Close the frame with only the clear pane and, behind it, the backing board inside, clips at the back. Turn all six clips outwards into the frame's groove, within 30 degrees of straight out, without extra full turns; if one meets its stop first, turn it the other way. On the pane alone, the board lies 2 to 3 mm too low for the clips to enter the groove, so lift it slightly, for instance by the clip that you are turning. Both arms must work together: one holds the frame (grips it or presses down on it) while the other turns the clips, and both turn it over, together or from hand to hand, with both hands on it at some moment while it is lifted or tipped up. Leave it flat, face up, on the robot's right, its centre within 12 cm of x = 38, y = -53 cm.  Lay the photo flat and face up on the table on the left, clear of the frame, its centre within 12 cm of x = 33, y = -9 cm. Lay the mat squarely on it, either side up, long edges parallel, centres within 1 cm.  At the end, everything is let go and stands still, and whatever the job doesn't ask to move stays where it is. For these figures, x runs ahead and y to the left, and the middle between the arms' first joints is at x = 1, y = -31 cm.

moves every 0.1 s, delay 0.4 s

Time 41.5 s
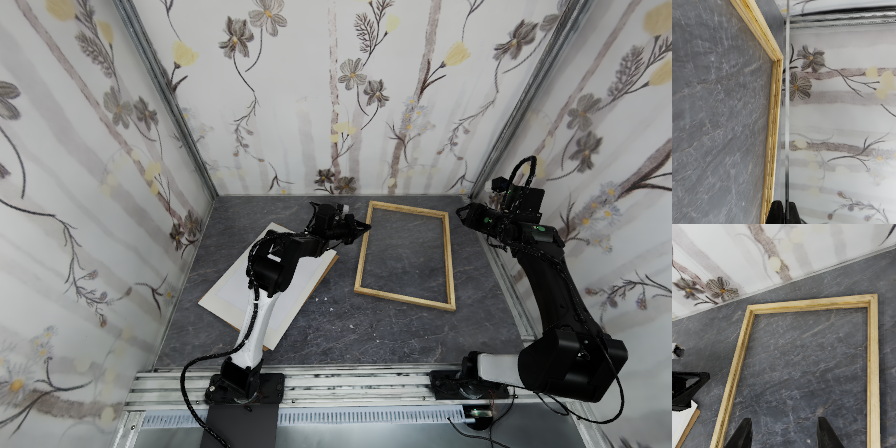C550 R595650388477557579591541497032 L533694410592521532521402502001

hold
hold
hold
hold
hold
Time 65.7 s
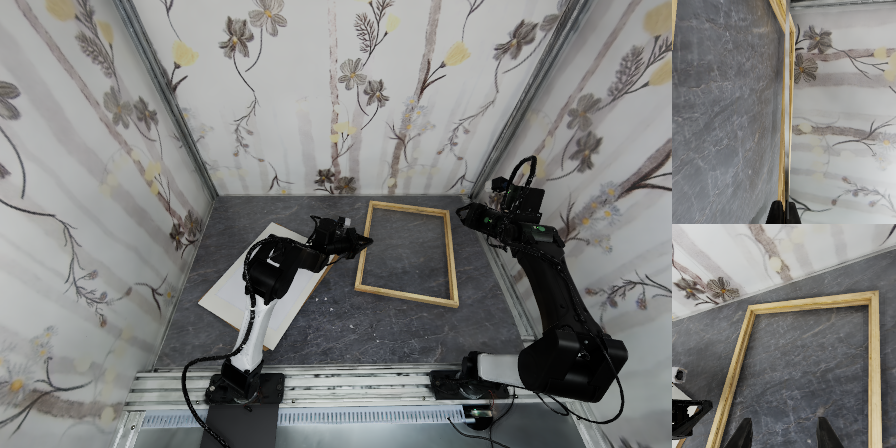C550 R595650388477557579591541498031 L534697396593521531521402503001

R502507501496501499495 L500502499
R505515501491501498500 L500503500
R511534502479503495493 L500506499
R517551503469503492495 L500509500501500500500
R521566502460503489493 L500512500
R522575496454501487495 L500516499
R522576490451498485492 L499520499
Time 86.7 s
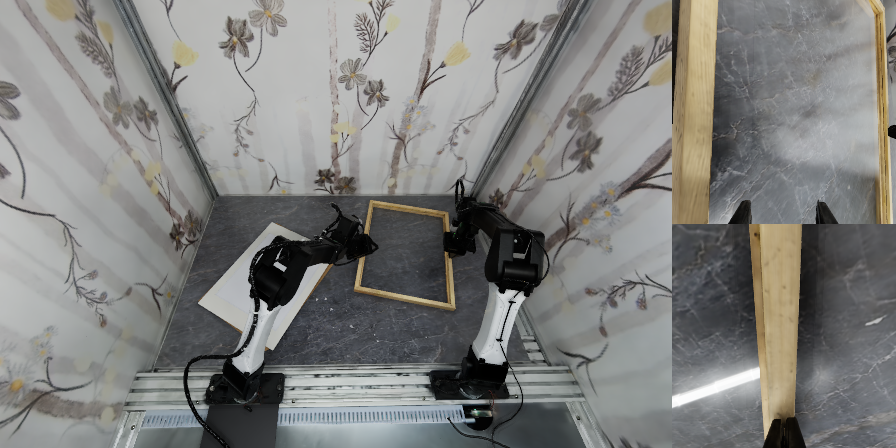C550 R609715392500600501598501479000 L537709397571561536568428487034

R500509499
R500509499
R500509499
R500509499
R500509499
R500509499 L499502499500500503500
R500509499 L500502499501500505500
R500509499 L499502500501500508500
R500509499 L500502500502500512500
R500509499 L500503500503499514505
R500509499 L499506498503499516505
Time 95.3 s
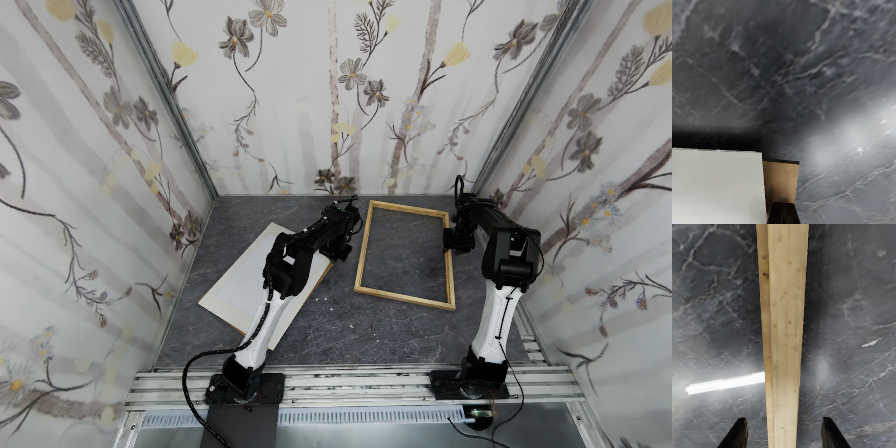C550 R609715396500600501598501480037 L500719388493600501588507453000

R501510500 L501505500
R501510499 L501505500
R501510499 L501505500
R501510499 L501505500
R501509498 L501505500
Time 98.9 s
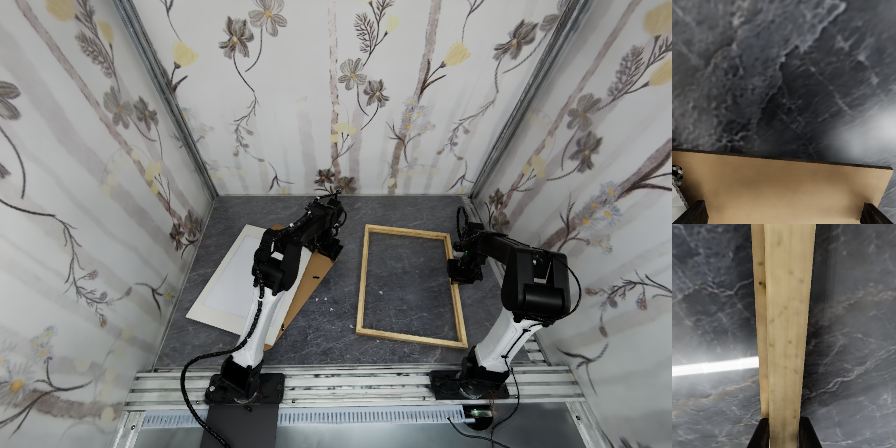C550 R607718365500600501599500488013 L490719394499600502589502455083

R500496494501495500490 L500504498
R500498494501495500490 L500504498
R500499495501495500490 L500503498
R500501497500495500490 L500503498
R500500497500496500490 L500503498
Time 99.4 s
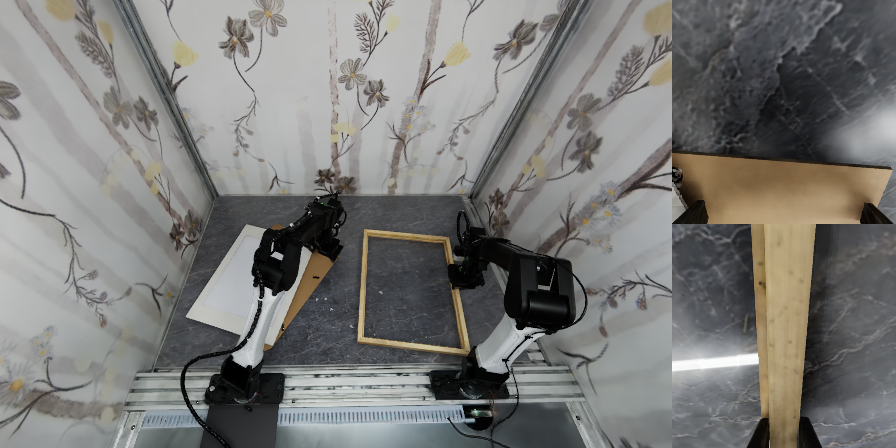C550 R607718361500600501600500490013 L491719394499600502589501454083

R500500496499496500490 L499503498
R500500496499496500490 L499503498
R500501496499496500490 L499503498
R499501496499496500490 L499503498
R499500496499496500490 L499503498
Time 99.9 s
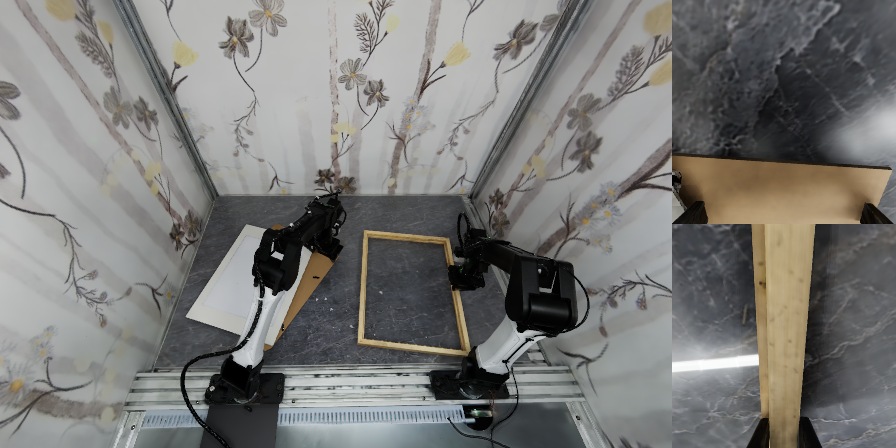C550 R607718360500600502600500491013 L491719394500600501588501453083

R500500496499496500490 L499503498
R500500498499496500490 L499502498
R500500498499496500490 L499502498
L499502498
L499502498
L498502498
L499502499
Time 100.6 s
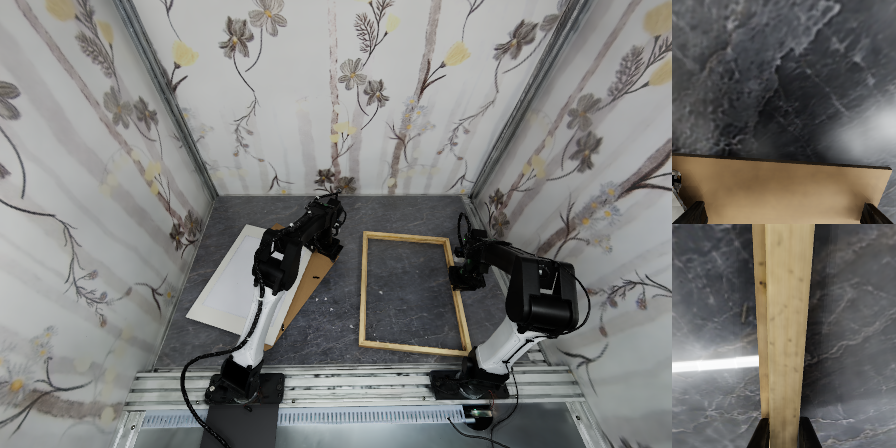C550 R607718360500600503600500492013 L491719394500600501588501453083

L499502498
L499502498
R499500499499501500526 L499490498
R499500499499501500526 L498478498
R499495500499502500520 L499467499
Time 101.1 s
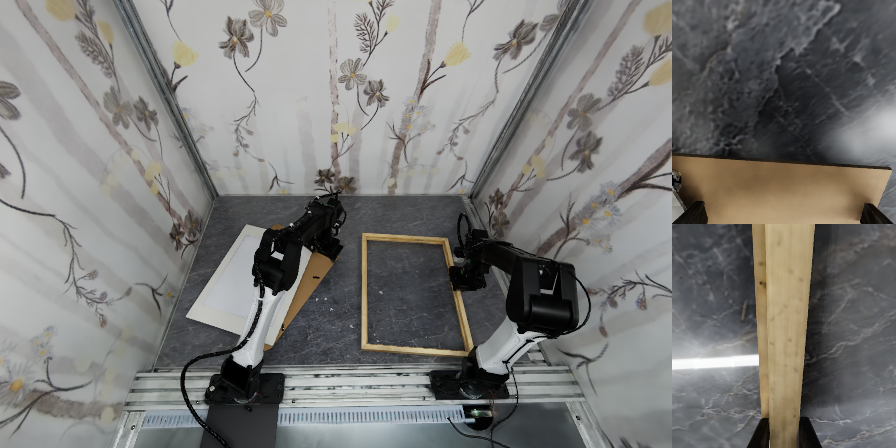C550 R607718360500600503600500495013 L491719394500600501588501453083

R501491504501504500500 L499457499
R501480506503504500500 L500452501
R502469509504504500500 L501452502504500498500
R502458513506503499500 L500462498504506498495
R501451515508503499500 L500468495504512498495
R495452516509499500500 L500469490505524497483
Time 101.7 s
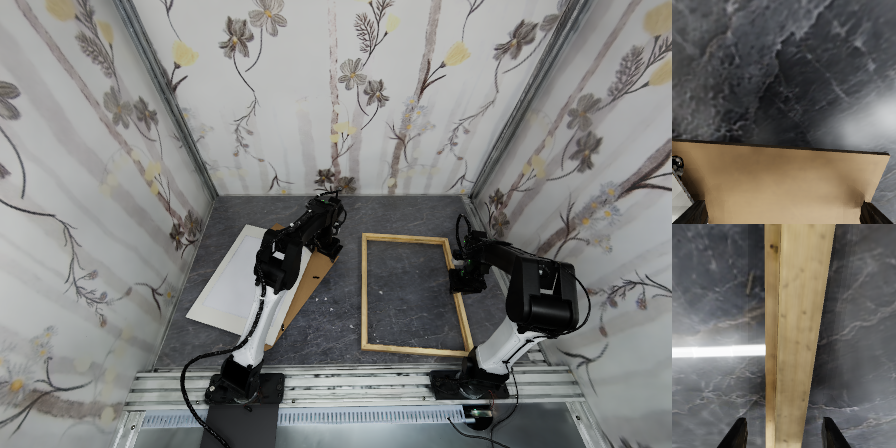C550 R607718357499600497600501497037 L490717393498600497589501454083

R489456515510495500500 L499467485506534496486
R481459518512490501492 L501460484508544494477
R478459520514487502492 L504456487511550492484
R476457525517485503490 L506458488511555491476
R473455527519484503494 L506463486510557491484
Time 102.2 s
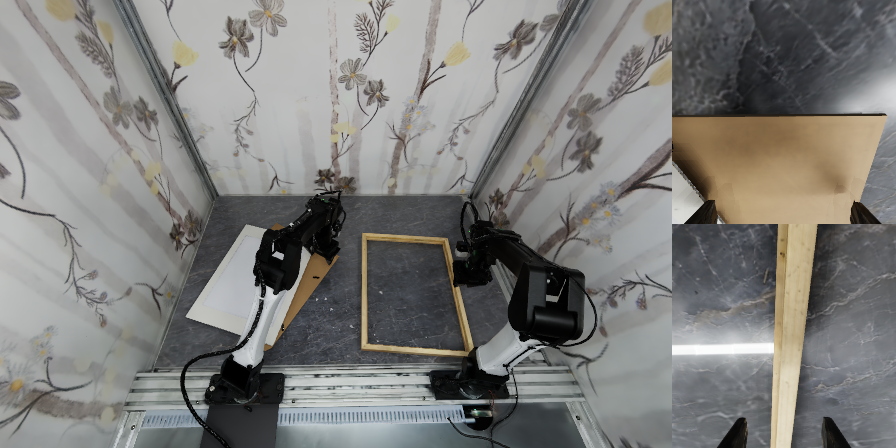C550 R606706359499600499600501500037 L488717388495599491582499443069

R472455528519484504492 L506468488510555492479
R472455528519484504495 L506472489510552492486
R478461525516488504495 L508478496510540492490
R483467522515491504500 L510482503510529492500
R489474517512496504500 L511484510510518493500
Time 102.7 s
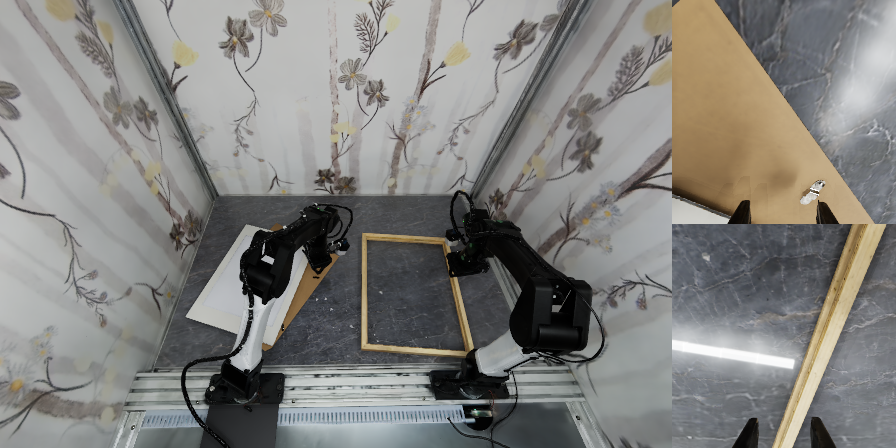C550 R597694362497600509598501522024 L485715376495599491537493407031

R493479514510499504500 L511483512510510493500
R495480514510501504500 L511479512510506494500
R495480515510502504500 L510477510509504494500
R496480515510503503500 L509475509508503495500
R496481515510503503500 L509474509508502495500
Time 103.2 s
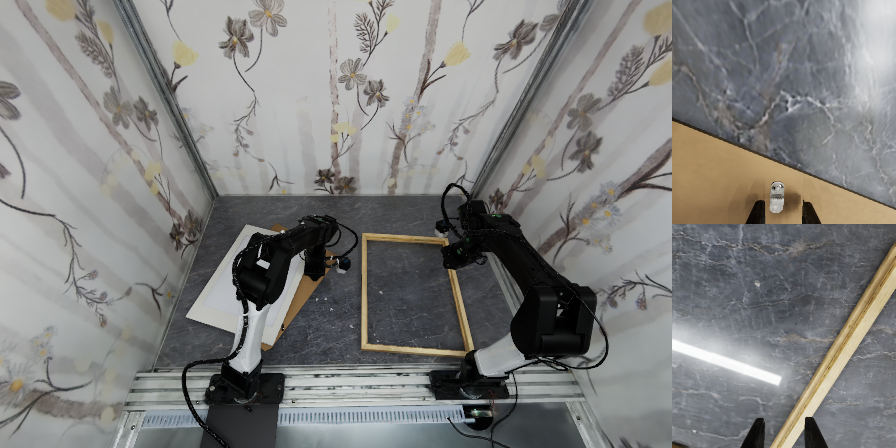C550 R591687366493598516592500538018 L484718371495600492498492400019

R497483514509503503500 L509473508508502495500
R497489510506503502500 L509473508508502495500
R498495507503502502500 L508474508507502496500
R500500504 L506478507506501496500
R500501502 L504486505504500497500
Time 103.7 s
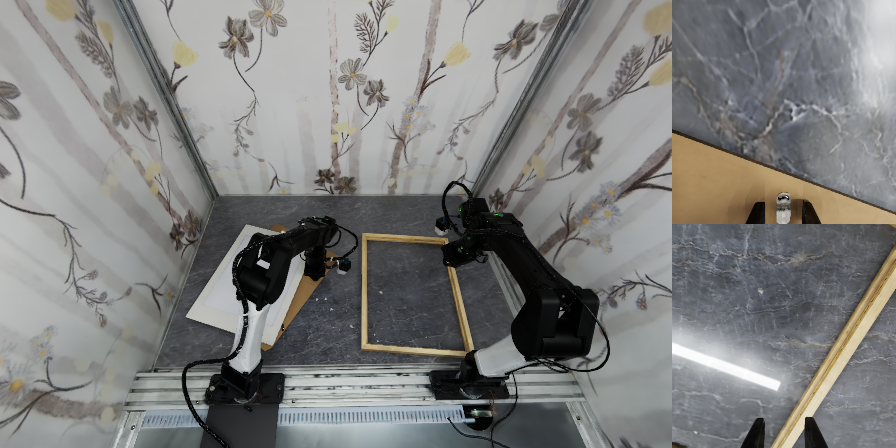C550 R590684367492598520592500539018 L485719371496600494496494400019

R501501501 L503494503
L502498502
R501502500 L501499501
hold
hold
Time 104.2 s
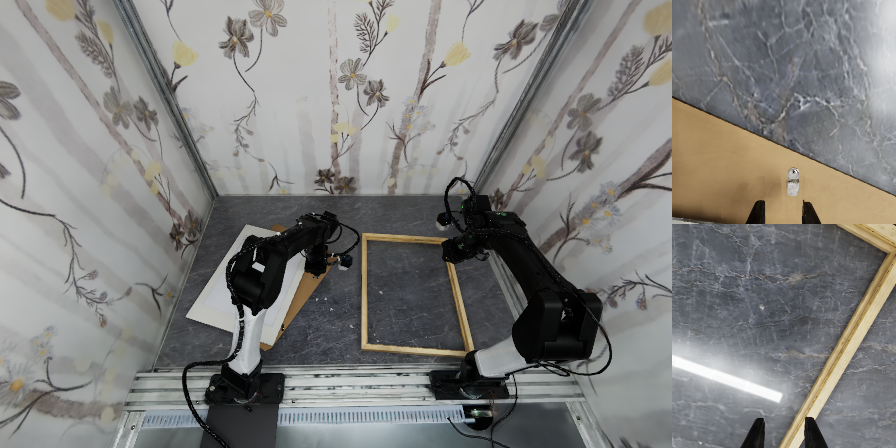C550 R589682369490596525593500537018 L486713373499600500494500400019

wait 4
L500503499
L499505497
L499508496500500501505
L498511493499500501505
L498513492
L498512491
L499511493
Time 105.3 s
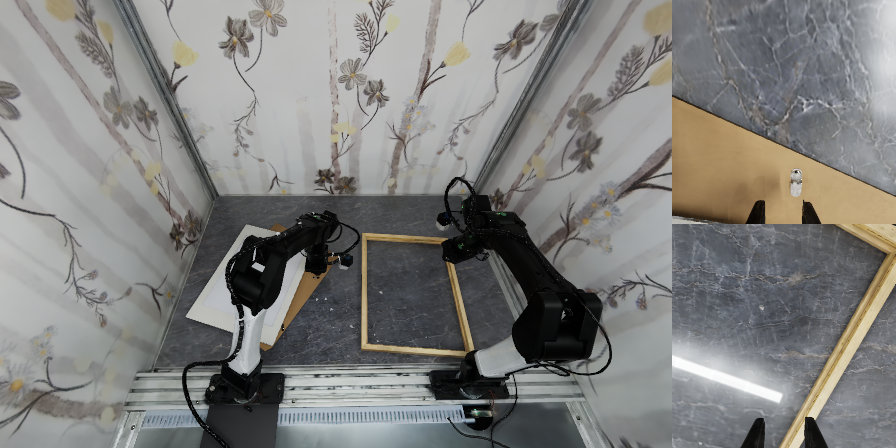C550 R589682369490596525593500537018 L487713373500600501494501400019

L499512494
L499510495
L498508495
L498507495
L498507494
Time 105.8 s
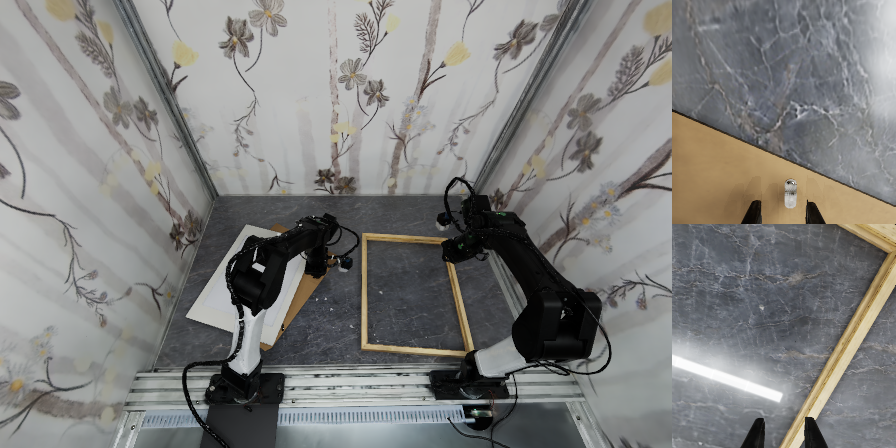C550 R589682369490596524593500537018 L487715372500600500493500400023

L498507494
L498507494
L498506495
L499504497
L499502499
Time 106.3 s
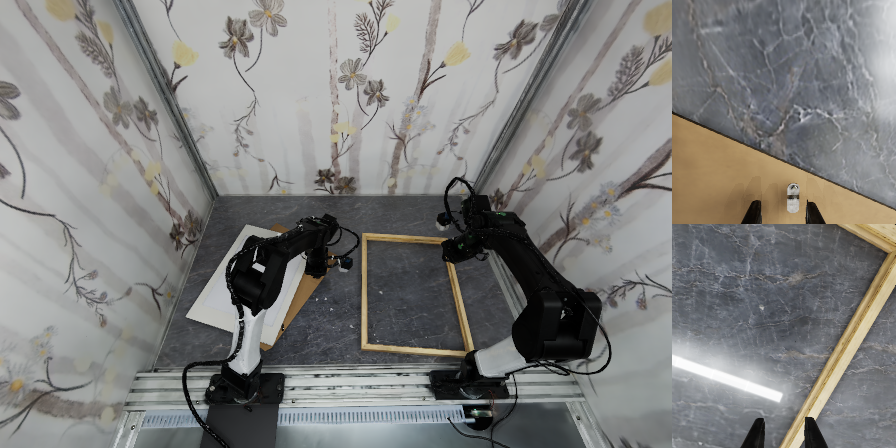C550 R589682369490596524593500537018 L487716373501600501493501400023

hold
hold
hold
L499502500
L499503500
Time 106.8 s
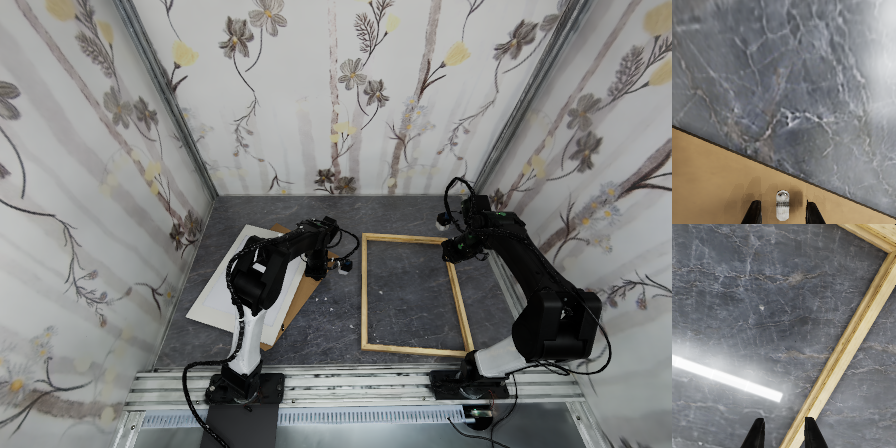C550 R589682369490596524593500537018 L487717371500600500494500400023

L499504500
L499506500
L499508500
L499509500
L499509500
L499508500
L499507500
L498507499
L498507499
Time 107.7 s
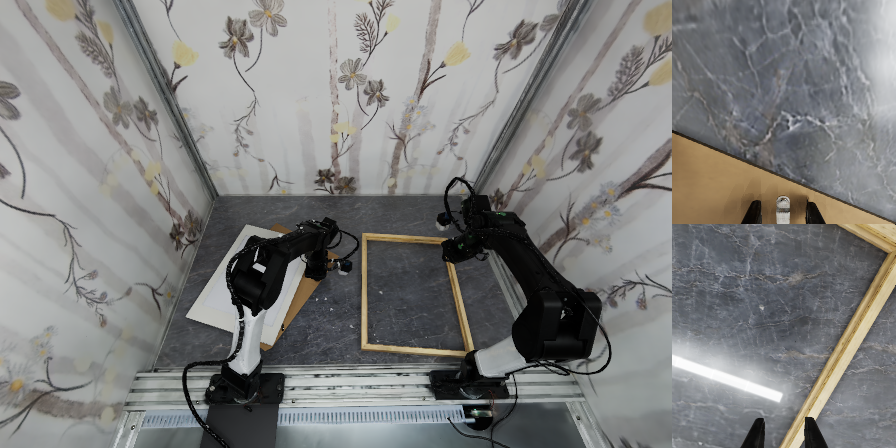C550 R589682369490596524593500537018 L487718371500600500494501400023

L498507499
L498506499
L499506499
L499504499
L499502499
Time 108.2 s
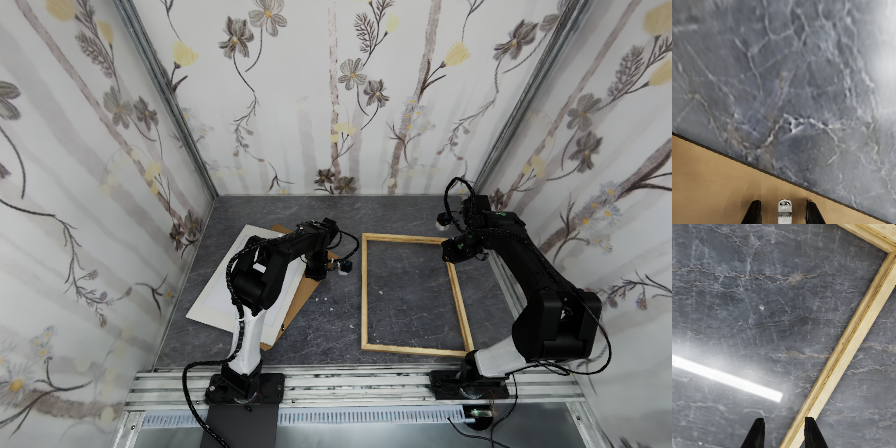C550 R589682369490596524593500537018 L487719371501600501494501400023

L499502500
L499502499
L499502499
L499502499
L499502499
L499502499
L499502500
L499502500
L500502499
L500502499500501500478
L500501499500501500478
L500502500500500500492
L499501499500500500494
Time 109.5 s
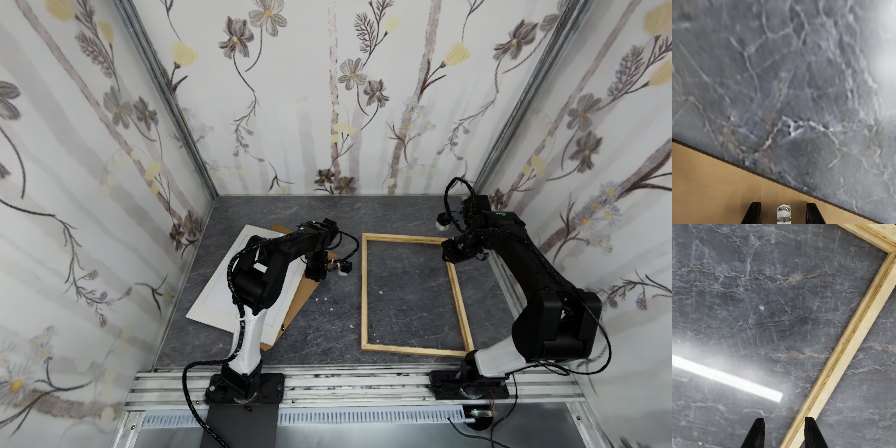C550 R589682369490596524593500537018 L487719371500600500494500400023

L499499499500500500494
L500496499500500500494
L500497499
L500497499
L499497499
L499497499
L500497499
L500497499
L499497499
L499497499
L500497500
L500497500
L500497500
L500497500
L500497500
L505497500
L509497500
L519497499
L526497498
L529497498
L527497500
L521497501
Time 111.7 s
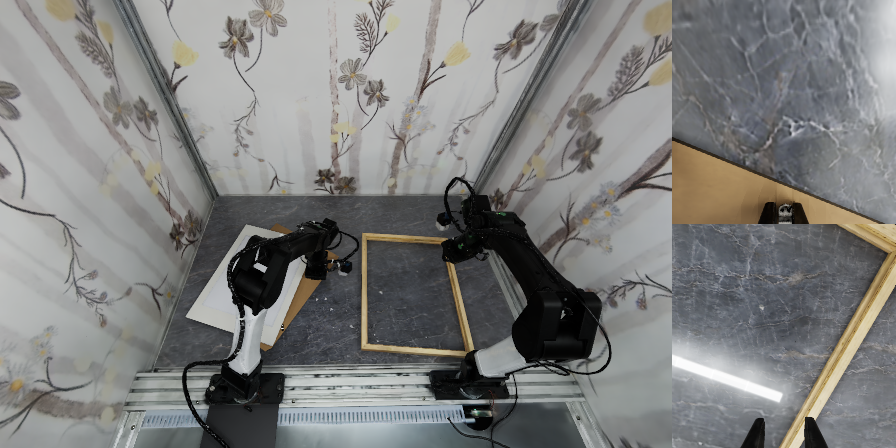C550 R589682369490596524593500537018 L487719371500600500494500400008

L518498502
L517498502
L517498502
L517499502
L516500502
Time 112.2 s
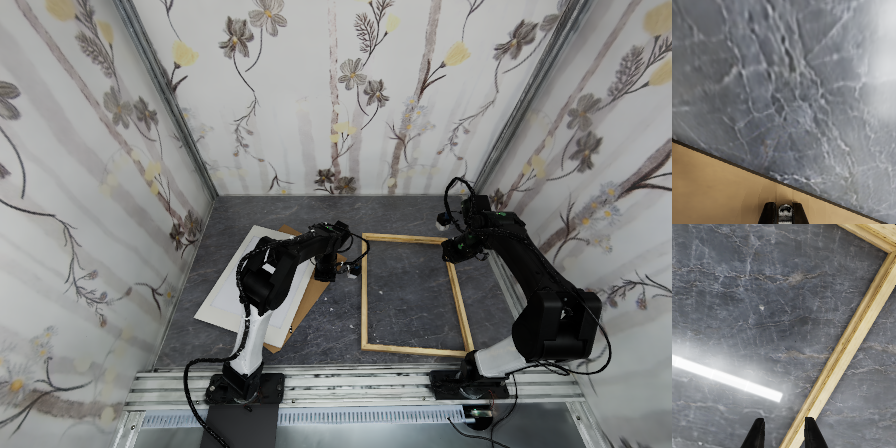C550 R589682369490596524593500537018 L494719369499600500492500400008

L516501503
L514501503
L513501503
L512500503
L511500503
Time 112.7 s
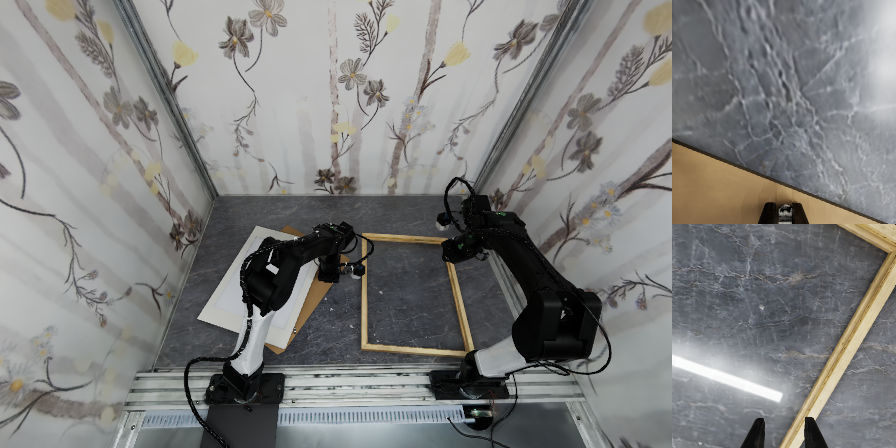C550 R589682369490596524593500537018 L497719369498600500493500400008

L511501503
L509501502
L507501502
L505501502
L504501502
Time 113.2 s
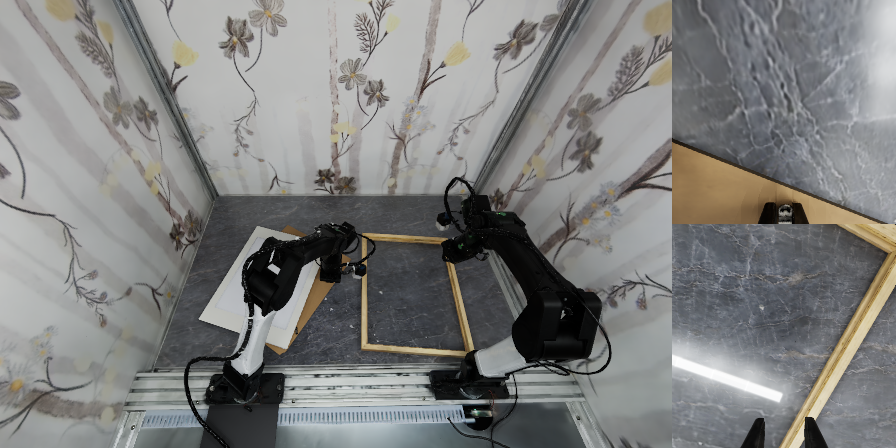C550 R589682369490596524593500537018 L498719369498600500494500400008

L503501502
L503500502
L503500502
L503501502
L503501502
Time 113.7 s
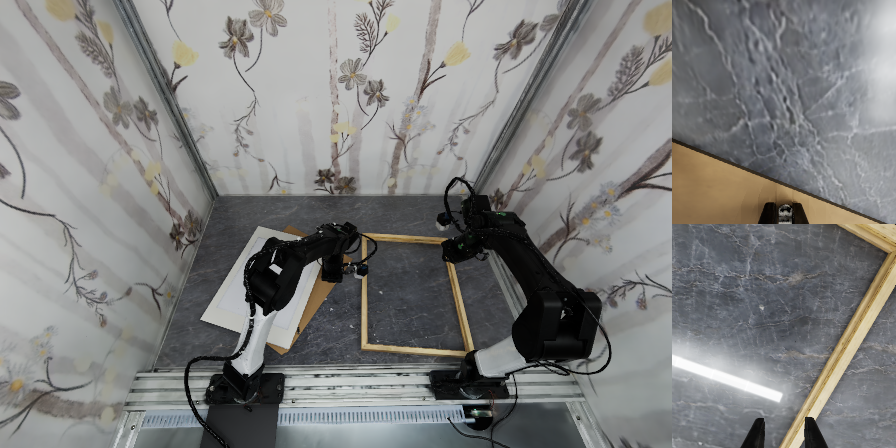C550 R589682369490596524593500537018 L499719369498600500494500400008

L503500502
L503501501
L502501501
L502500501
L502500501
L502501501
L502501501
L502500501
L502500501
hold
L502500501
hold
L502500501500501499514
L502500501500501499511
L501500501500500499508
L494501498
L493501498499500503500
L493501497499500504500
L493490497499500503500
L493479497499500503500
L493468497499500503500
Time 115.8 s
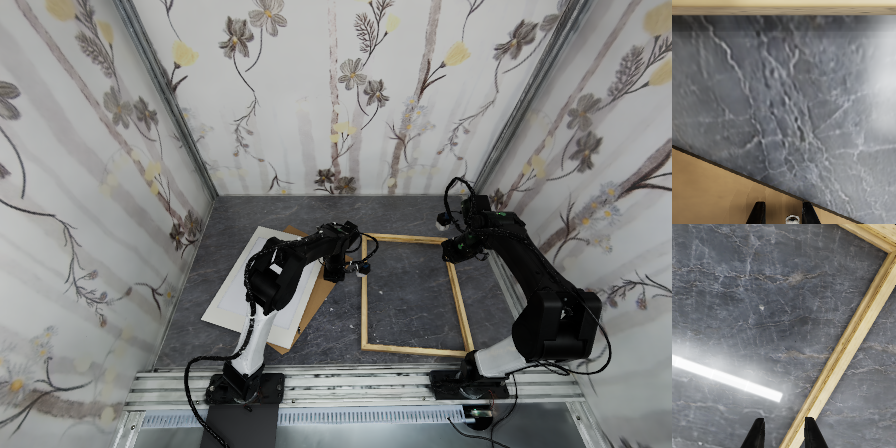C550 R589682369490596524593500537018 L502719370503600501494501400018

L493459497499500503500
L492459495499500503500
L490462493499500503500
L483469493499494503500
L478473496499488503500
L462474503500470502510
L448474510501453501510
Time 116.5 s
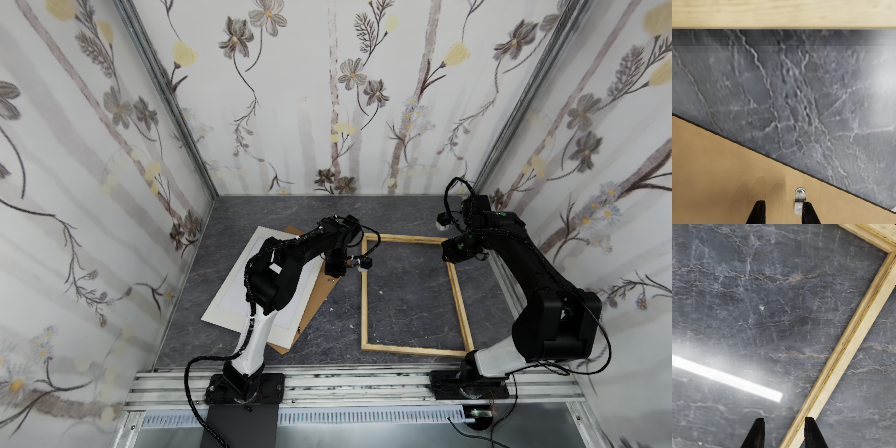C550 R589682369490596524593500537018 L503713371503600501494501400018

R490503500500497499500 L436475513501441501514
R479506501499493499500 L433477513501436501509
R455512502497484497500 L437479511501435501513
R437517503496478497500 L440480510501435502509
R424520505496474496500 L439480511501432502514
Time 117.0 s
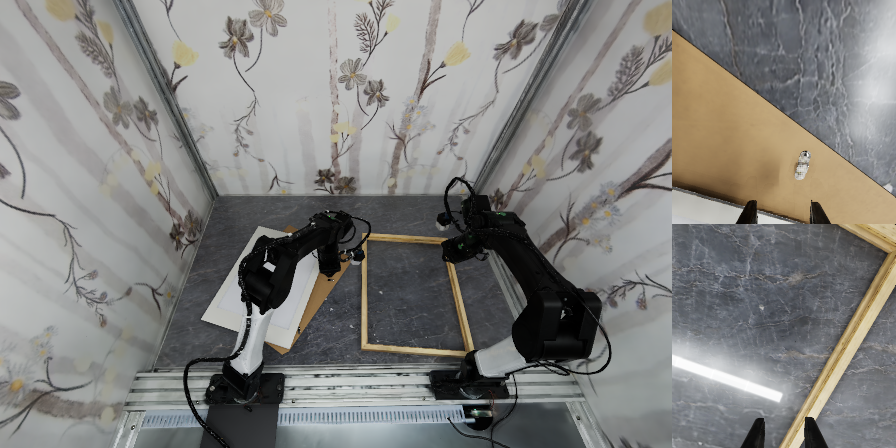C550 R589682369490596524593500537018 L494711373501600498521498402029

R421517508498473496500 L436480512501430502510
R420512512500472496500 L435479511501430502514
R419511512501471496500 L437479511501431502509
R416513511500470495500 L438478511501431502514
R414516509499468494500 L438479513501429502510
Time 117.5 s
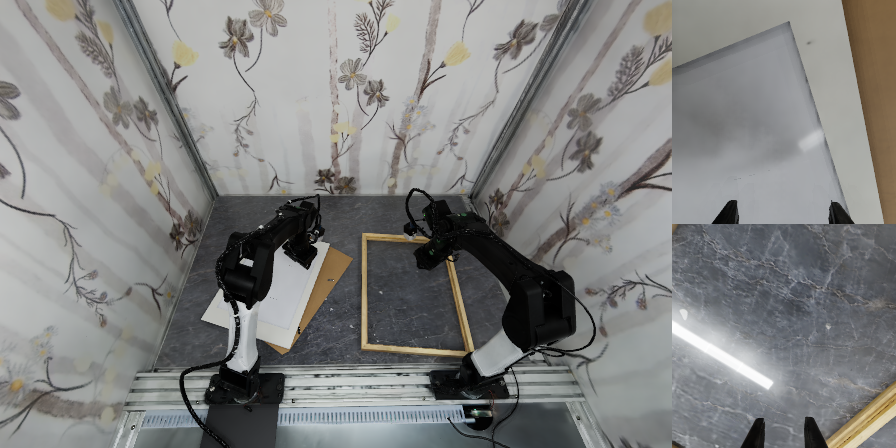C550 R567691367489599512579501561018 L470710380502600498586498448051

R415517506498468494500 L438483511499430502514
R420517502497468493500 L438488508497431501509
R429516500496470492500 L442492504496434501512
R437516498496472492500 L444492502495436501508
R460518496496479492500 L455499500495446501508
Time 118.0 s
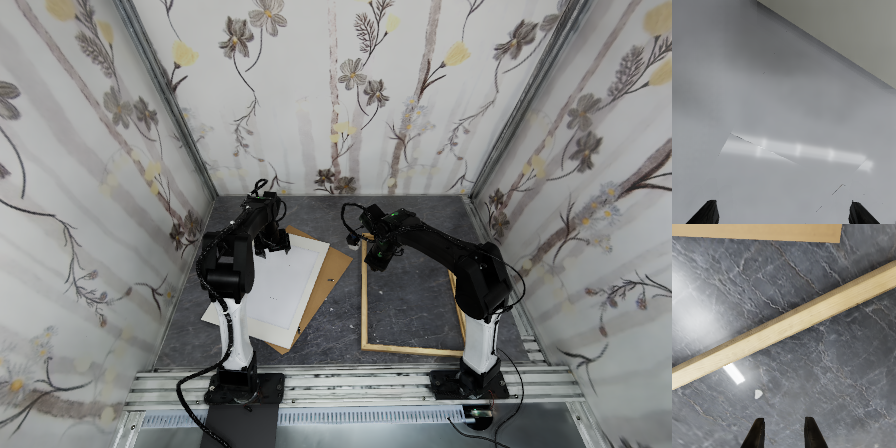C550 R531700370491599506547499589018 L446707388503600503595496531073

R481520492496486493500 L464506497496457501505
R501515490495492493500 L479509491495472502500
R506509495497496495500 L488508491496484502500
R504501499499498498500 L493502491497491502500
R503498499 L494499490497495502500
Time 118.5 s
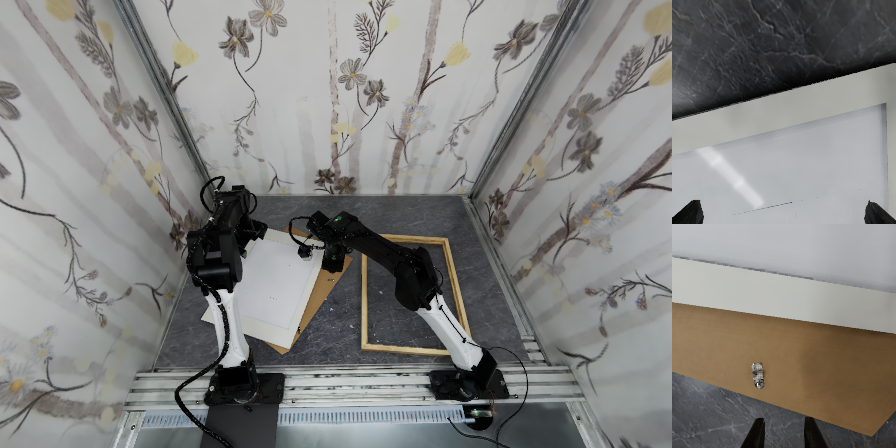C550 R498710373494600503512497599018 L425708394502600504547496588089

R503498499 L494497488496496503500
R503498499 L494496488496497503500
R503498499 L494496487496497503500
R503498499 L494496487496498503500
R502498499 L494496488496498503500
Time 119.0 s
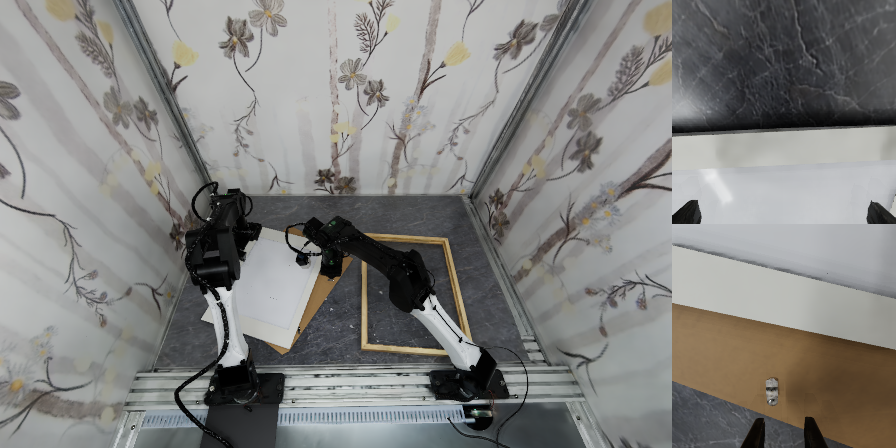C550 R499714371498600501507499600018 L422712395503600504531496595090

R502498500 L494494492498499502500
R502498500 L496493494
R502498500 L498493496
R501498500 L498493498
R500498500 L498493500
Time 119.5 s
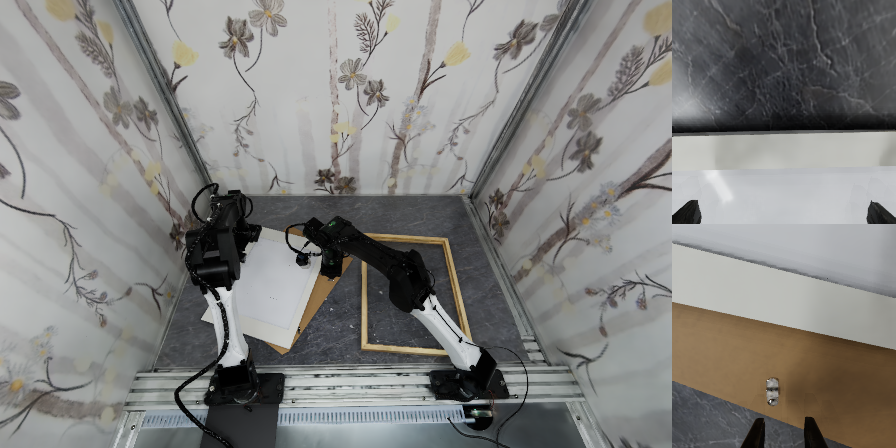C550 R499714371499600500506500600018 L422713393502600501530498595090

R499498500 L499493501
R499498500 L499495501
R499498501 L500498501
R499498501
R499498501
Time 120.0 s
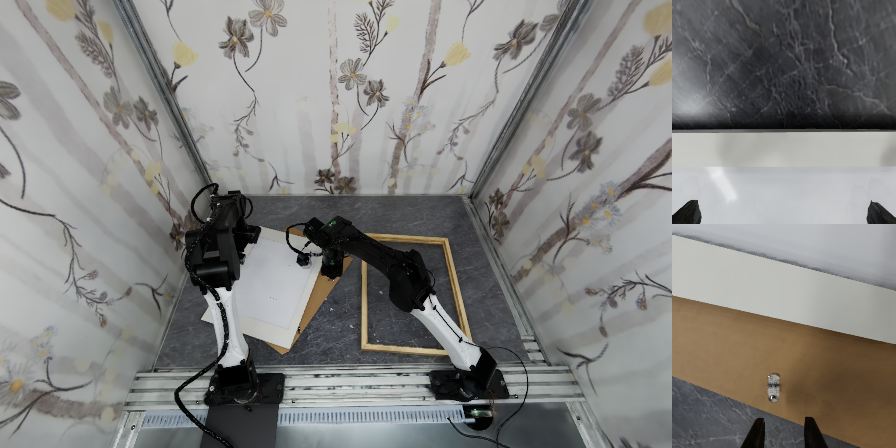C550 R500714370499600500506500600018 L421712392501600500529500596090

R499498501
R499498501
R499501499
R499503498
R499506497501500500505
R499507495501500500505
R498504495
R497499497
R496495500502500503500
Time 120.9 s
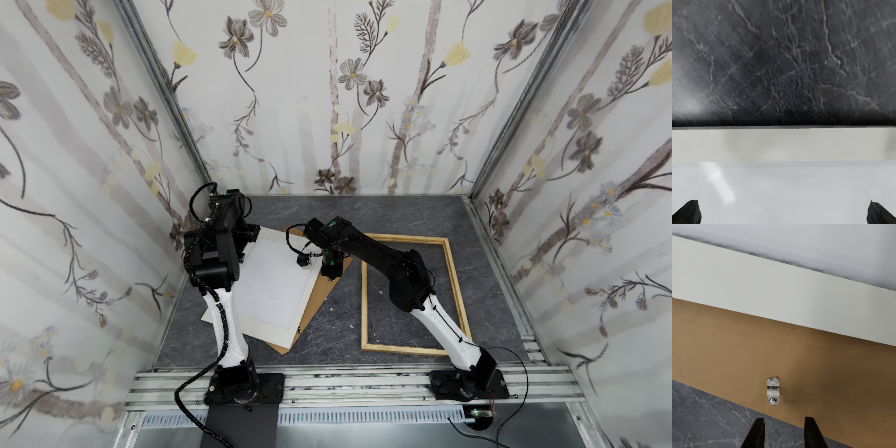C550 R500715370500600499506501600019 L421710392501600501529499596090

R495494500502500503500
R496494499502500502500
R498494498
R498493498
R499493497
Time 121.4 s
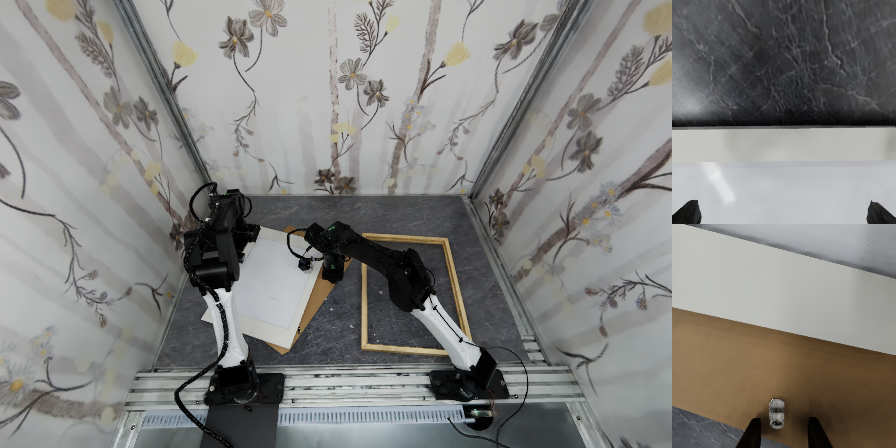C550 R501720370501600499506501600022 L421710392501600501529499596090

R499493497
R498493497
R498493498
R497495499
R499497499
hold
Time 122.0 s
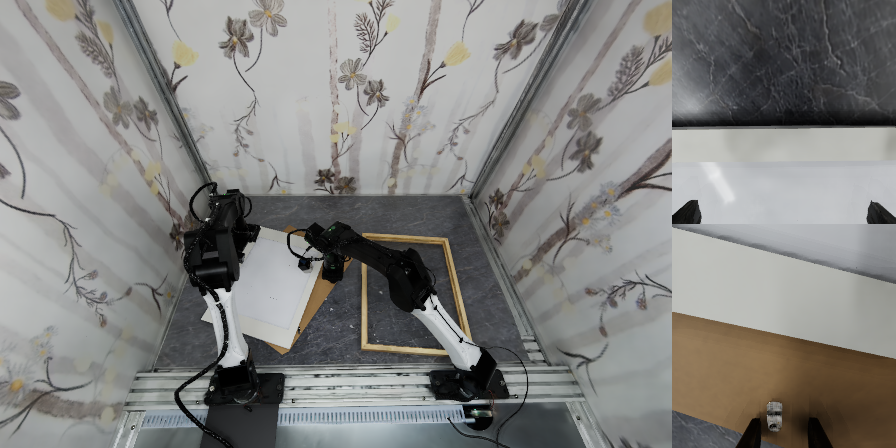C550 R501720370500600499506501600022 L421710392501600501529499596090

hold
hold
hold
hold
R500502500 L500504499
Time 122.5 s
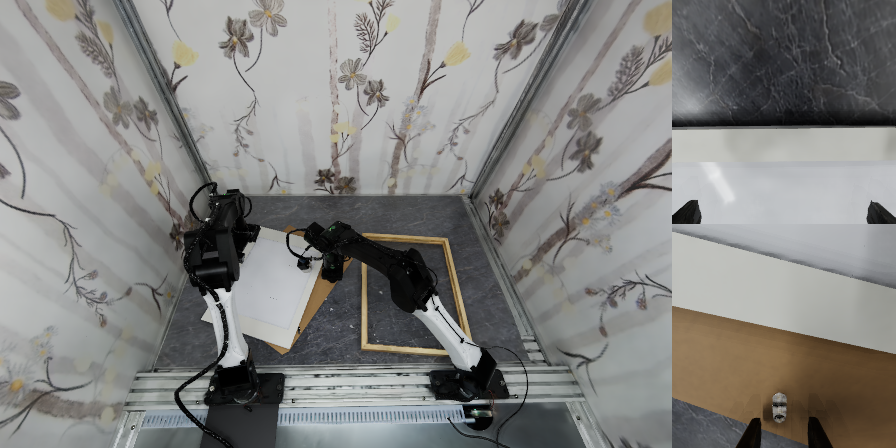C550 R500718369499600500506500600022 L421710392501600501529499596090

R500503500 L499508499
R500504500 L499515497
R500505500 L499519495
R500505500 L500518496499500500500
R500506500 L500515499
R500506500 L499513501
R500505500 L500515499
R500505500 L500517498
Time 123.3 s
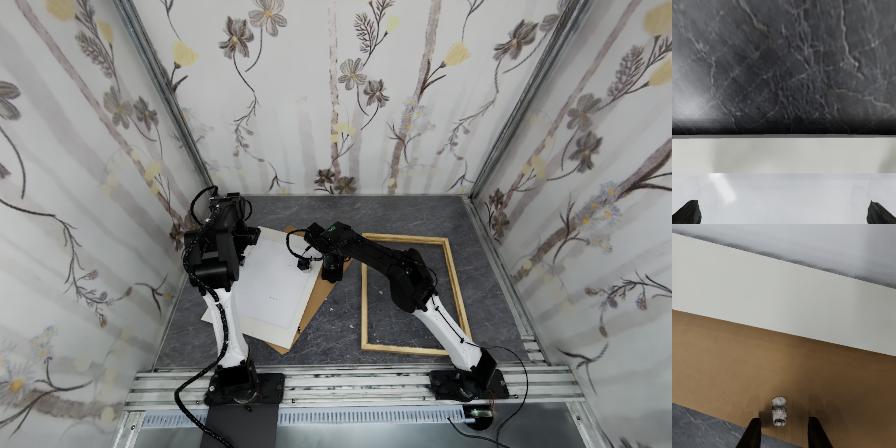C550 R500719369499600500506500600022 L421714390501600500529500596090

R500504500 L500517498
R500505500 L500515499
R500505500 L500513498
R501505499 L500511498
R501505499 L500510498
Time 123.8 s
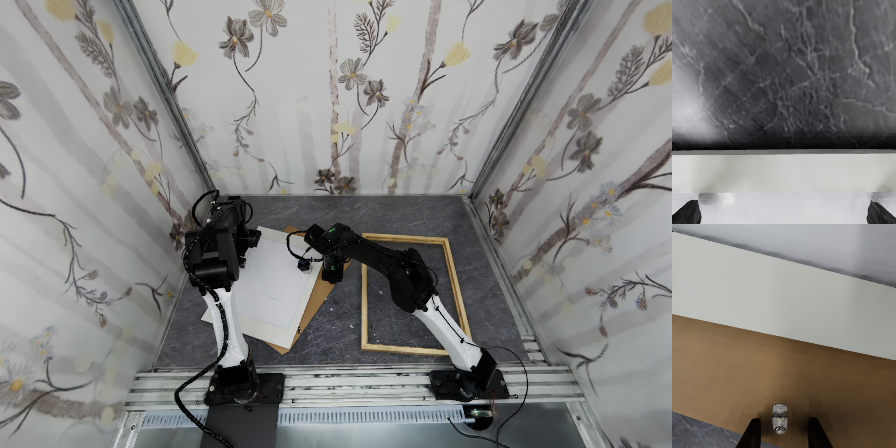C550 R500720369499600500506500600022 L421717391501600501529499596090

R501505499 L500509498
R501505499 L500509498
R501505499 L500509498
R501505499 L500509498
R501504499 L500509498
